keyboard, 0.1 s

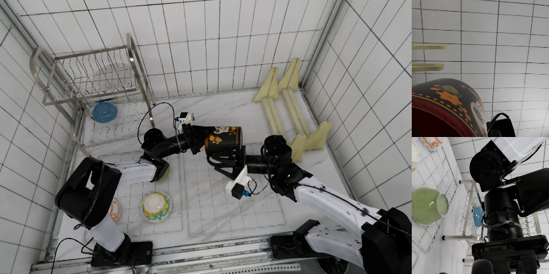R 18 634 323, -97 17 15, -14 -97 22, 52. L 4 609 423, 95 -15 28, -16 -99 1, 9. Camera 864, -2 83 55, 100 3 0

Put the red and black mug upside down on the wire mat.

R> x1 L> x9
